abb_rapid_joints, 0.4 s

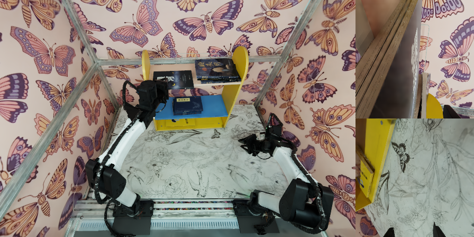R joints -15 70 45 -35 -34 47, 300 -287 139, 55 43 -72, -58 -43 -69, 35. L joints -22 90 92 -8 -3 -92, 471 130 432, 94 -31 -10, 11 1 99, 52. Camera -126 66 883, 64 1 -77, -1 -100 -2
T_ROB_R: MoveAbsJ [-15.5,70.2,45.2,-34.9,-33.6,47.2], vmax, fine, tool0;
T_ROB_R: g_MoveTo 35.2;
T_ROB_L: MoveAbsJ [-22.1,90.2,91.7,-7.6,-3.2,-92.2], vmax, fine, tool0;
T_ROB_L: g_MoveTo 51.9;

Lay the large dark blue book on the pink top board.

T_ROB_R: g_MoveTo 35.1;
T_ROB_L: MoveAbsJ [-22.3,88.9,89.6,-10.6,-2.8,-93.2], vmax, fine, tool0;
T_ROB_L: g_MoveTo 92.2;
